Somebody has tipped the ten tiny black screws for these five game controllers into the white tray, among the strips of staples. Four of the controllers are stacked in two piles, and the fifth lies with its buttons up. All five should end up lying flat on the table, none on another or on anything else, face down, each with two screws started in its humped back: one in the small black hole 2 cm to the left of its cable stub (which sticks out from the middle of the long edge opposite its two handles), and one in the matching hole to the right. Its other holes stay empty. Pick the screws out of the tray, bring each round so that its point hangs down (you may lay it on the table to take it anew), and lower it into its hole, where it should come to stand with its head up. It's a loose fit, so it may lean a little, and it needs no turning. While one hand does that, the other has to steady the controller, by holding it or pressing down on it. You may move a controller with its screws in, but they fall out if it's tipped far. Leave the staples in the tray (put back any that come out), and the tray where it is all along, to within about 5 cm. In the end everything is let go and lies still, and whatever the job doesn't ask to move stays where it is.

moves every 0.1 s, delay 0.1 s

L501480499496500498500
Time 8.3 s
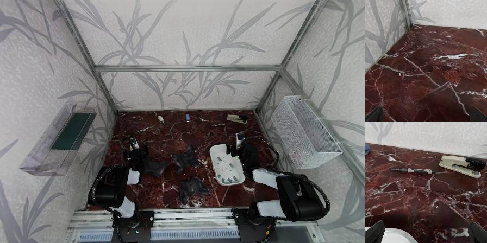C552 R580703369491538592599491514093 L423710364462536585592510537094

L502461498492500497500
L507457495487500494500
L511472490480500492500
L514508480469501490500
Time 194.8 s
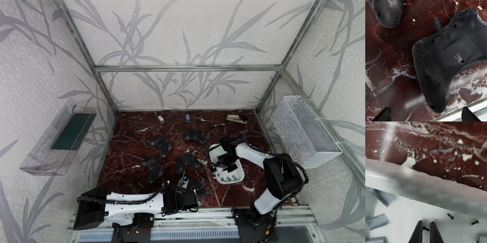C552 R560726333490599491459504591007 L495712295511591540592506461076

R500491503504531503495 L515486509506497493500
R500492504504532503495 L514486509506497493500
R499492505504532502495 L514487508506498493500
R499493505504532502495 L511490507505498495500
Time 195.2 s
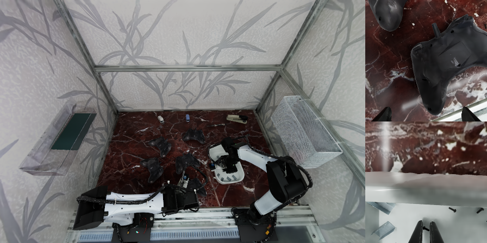C552 R561726333489599495484503599007 L496711296513590542593503463076

R500493505504533502495 L507494504503499497500
R500498505504529502495 L504496503
R500503506504525502495 L502499501
R499501507505517502495
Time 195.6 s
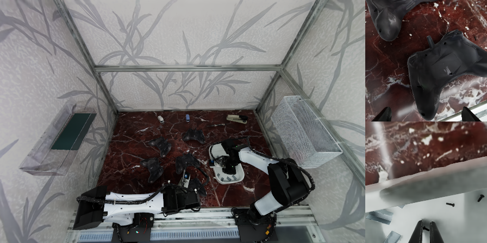C552 R562727332488599498511504599007 L499709297516588545593501464076

R499498508504512501495
R500498506504507501495
R500498506504505501495
R500498506504504501495
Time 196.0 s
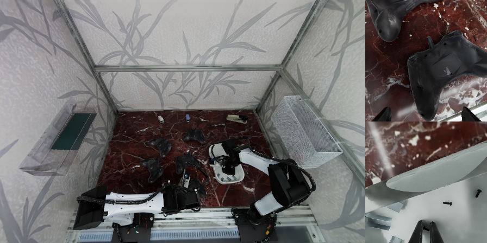C552 R562728332487599499521503598007 L499709297516588545593501464076

R500498505504503501495
R500498505503502500495
R500498505
R500498505502501500514
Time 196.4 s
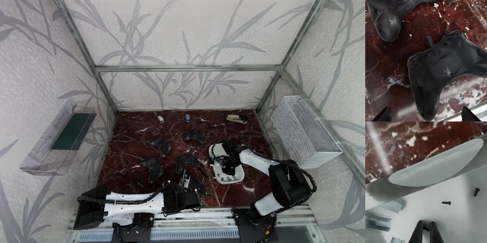C552 R562728332487599501523502597007 L499709297516588545593502464076

R500498504502500500507
R500498503
hold
R500499497
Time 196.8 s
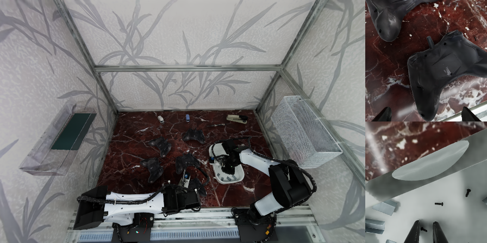C552 R562728334487599504524499597014 L499709297516588545593501464076

R500499497
R500499497
R500494497
R499489498
R499486499
R498487501
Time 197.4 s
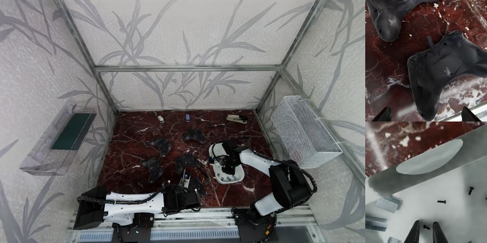C552 R562727333488599503524500597014 L499709297516588545593501464076

R497489503501493501500
R497492502501487501500
R497493502501480501500
R496494502501476501500
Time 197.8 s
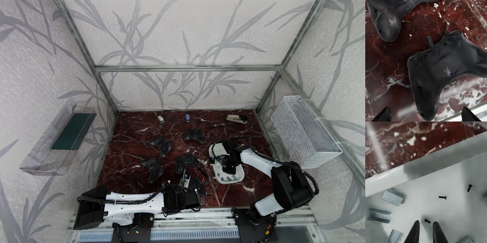C552 R562725333488599502518500598014 L499709297516588545593501464076

R496495501501473501504
R495497500501472502500
R495499499500471502505
R495500499500471501500
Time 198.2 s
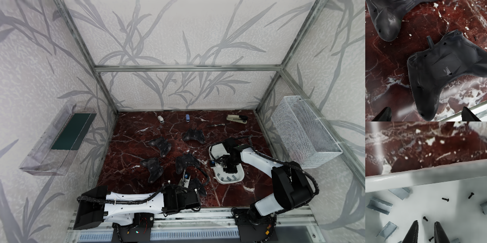C552 R562724333488599502495497600017 L499709297516588545593501464076

R495500499499471501500
R495501499499471501500
R495502498499471501500
R495502497499471501500
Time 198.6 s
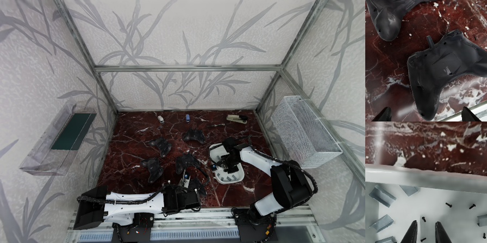C552 R561724333488599500469496595019 L499709297516588545593501464076

R495503497498471501506
R495504498498471501506
R495504498498478501500
R496503497498485501500
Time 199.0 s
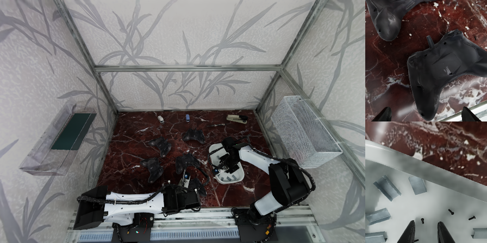C552 R561725333489599498446496584024 L499709297516588545593501464076

R496501497498491501500
R496501497497495501500
R496501497497496501500
R496501497497497501500
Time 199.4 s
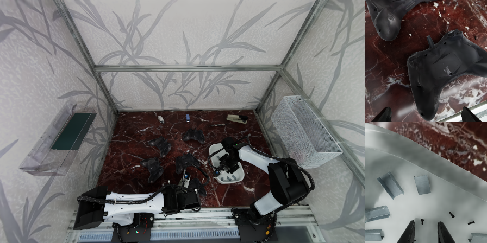C552 R561725333489599497440495580024 L499709297516588545593501464076

R496501497498498501500
R497500498
R499500498
hold
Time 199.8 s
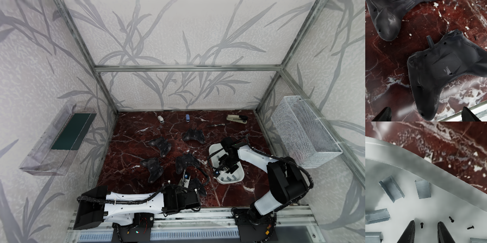C552 R560725333488599495438496578024 L499709297516588545593501464076

hold
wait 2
R501501500499501499494 L501515500
R501503499498502499494 L502530500501501499500
R501503499 L501531500
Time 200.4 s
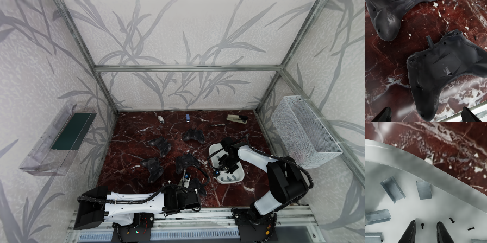C552 R560726332488599494438497578021 L499710297516588545593501464076

R502503498499502499494 L500535500
R503503498498503499494 L505533501501501497500
R503503498499503499500 L505530501502501497500
R502503498499503499500 L503524501
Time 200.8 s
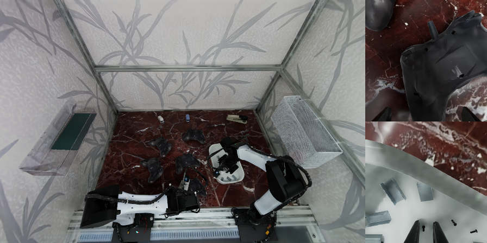C552 R560726332488599493438498578014 L498721297514588545593503464076

R502501499 L505511501502501496494
R502501499 L505504501502501496494
R502501499 L501503501
R502501499 L498503500
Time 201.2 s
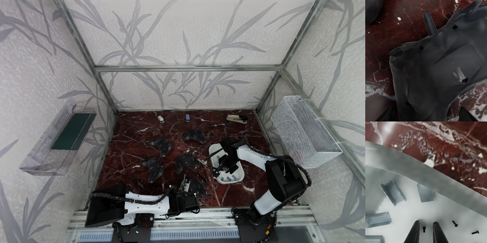C552 R560727332489599493439499579014 L500725297517588545593500464071

R502501499 L496504500
R502501499 L496504500
R501501499 L497503500
R501501498
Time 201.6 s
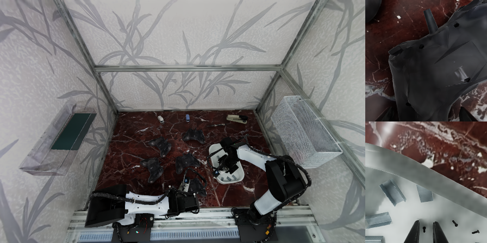C552 R560727332489599493440499580014 L499726297517588545593500463071

R501503499499500499500
R502506499498500499500 L499499502
R502505499 L499499502501499501460
R501504499 L499499501500499501460
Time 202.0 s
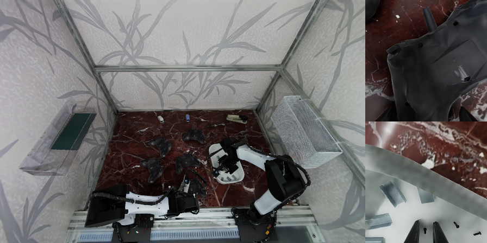C552 R560727332489599492440500580014 L500726297518587545593500463062

L499499501500499500460
L499499501500499501460
L499499501500499501460
hold
